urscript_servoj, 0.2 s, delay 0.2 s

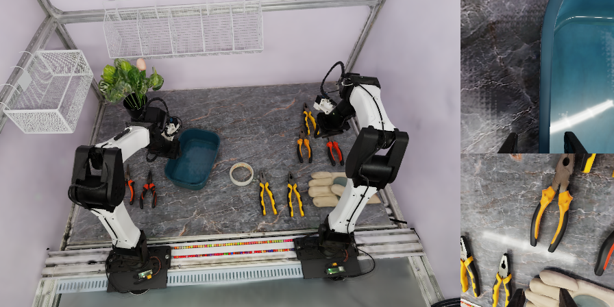R joints -12 107 96 -80 -16 -21, 351 -333 144, 5 27 -96, 15 -95 -26, 26. L joints -11 102 66 -36 11 6, 371 203 49, 26 -24 -94, -32 -93 15, 34. Camera -178 8 898, 53 -2 -85, -6 -100 -1
servoj([-0.2139, 1.8594, 1.6791, -1.3947, -0.2793, -0.3727]) # right
rq_move(179) # right
servoj([-0.1863, 1.7825, 1.1593, -0.6253, 0.1864, 0.1001]) # left
rq_move(156) # left

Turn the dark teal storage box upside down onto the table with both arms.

servoj([-0.2005, 1.8597, 1.6489, -1.2933, -0.3205, -0.4263]) # right
rq_move(56) # right
servoj([-0.1865, 1.7791, 1.1542, -0.6238, 0.1905, 0.0982]) # left
rq_move(255) # left
